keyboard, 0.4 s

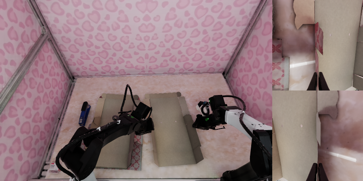R 283 833 412, -44 87 21, 90 44 4, 1. L 35 826 396, 43 86 25, 89 -46 5, 2. Camera 897, -4 78 63, 100 5 0

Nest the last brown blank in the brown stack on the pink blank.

R> x1 L> x2
